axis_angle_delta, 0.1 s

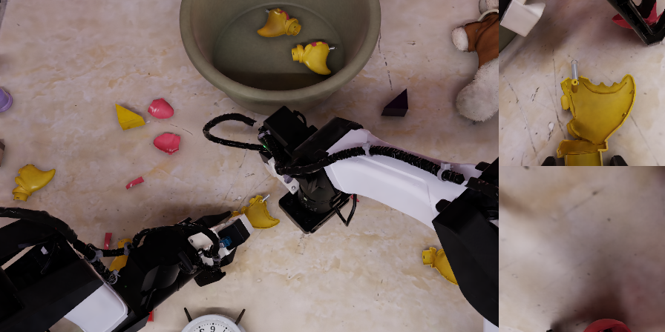R 260 -67 17, -1 0 -100, 67 -75 0, 31. L 236 68 23, 65 -59 -48, -76 -53 -37, 36. Camera -7 -1 850, 39 4 -92, 2 -100 -4

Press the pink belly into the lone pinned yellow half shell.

right position: -0.1 0.0 0.0; rotation: -0.72 -0.22 0.66 0.4; gripper: 3.1
left position: 0.0 0.0 0.0; gripper: 3.5
